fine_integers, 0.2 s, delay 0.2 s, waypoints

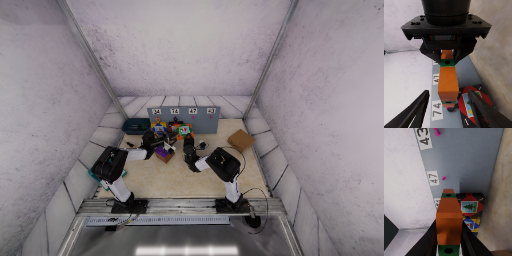R 405 -41 178, 100 4 -1, -2 12 -99, 30. L 393 48 189, 46 -88 -12, -2 13 -99, 68. Camera -142 -67 893, 66 0 -75, 0 -100 0
40530,-4090,17848,-11530,12448,-10852,2992,39330,4839,18937,-4652,20729,-18127,6754

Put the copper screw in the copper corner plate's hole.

40521,-4096,17824,-11418,12399,-10761,0,37667,9530,18382,-5616,21051,-17980,6782
